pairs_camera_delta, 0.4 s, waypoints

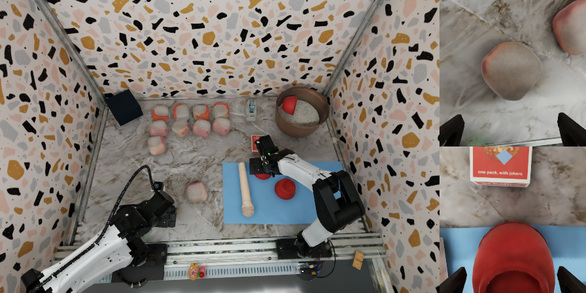R 189 92 1025, -1 18 98, 100 -1 1, 93. L -218 244 877, 2 12 99, 100 7 -3, 93. Camera 978, 1 -49 -87

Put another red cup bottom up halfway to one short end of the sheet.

R: position x=+0 y=-1 z=+0 rotation rx=+0.4 ry=-0.3 rz=-0.5 grip=-4 | L: position x=+1 y=+1 z=+0 rotation rx=+0.0 ry=+0.0 rz=+0.1 grip=-5
